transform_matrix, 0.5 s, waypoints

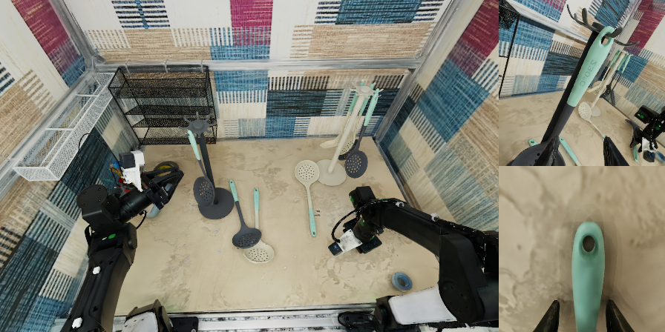R 228 -299 19, 0 -6 -100, 92 39 -3, 39. L 324 247 313, 69 -72 3, -67 -63 40, 39. Camera -47 57 795, 63 -1 -78, -3 -100 -1
right matrix: -0.393 0.920 -0.003 0.228 0.918 0.392 -0.057 -0.299 -0.051 -0.025 -0.998 0.019; gripper: 0.039
left matrix: 0.267 -0.670 0.693 0.324 0.299 -0.626 -0.721 0.247 0.916 0.399 0.033 0.313; gripper: 0.039

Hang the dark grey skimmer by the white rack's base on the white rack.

right matrix: -0.384 0.923 0.013 0.232 0.922 0.384 -0.047 -0.299 -0.049 -0.006 -0.999 0.017; gripper: 0.040
left matrix: 0.407 -0.455 0.792 0.292 0.260 -0.773 -0.579 0.244 0.875 0.442 -0.196 0.273; gripper: 0.040
